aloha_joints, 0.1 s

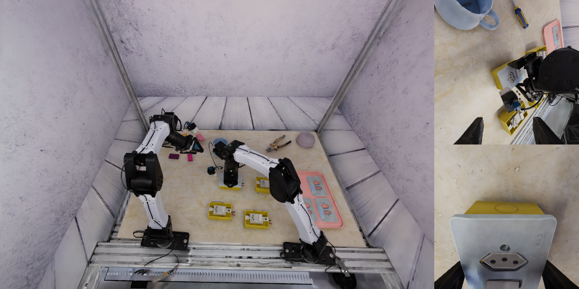R joints 49 135 117 -74 -1 -44, 303 35 54, -1 -1 -100, 100 3 -1, 75. L joints 2 105 95 -78 44 16, 352 201 210, 7 -70 -71, -28 -69 66, 49. Camera -186 57 890, 65 6 -76, 9 -100 0
[0.034, 1.831, 1.665, -1.360, 0.772, 0.273, 0.54, 0.860, 2.358, 2.044, -1.295, -0.021, -0.775, 0.84]

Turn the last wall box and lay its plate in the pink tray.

[0.034, 1.831, 1.665, -1.360, 0.772, 0.273, 0.55, 0.858, 2.355, 2.073, -1.338, -0.020, -0.767, 0.70]
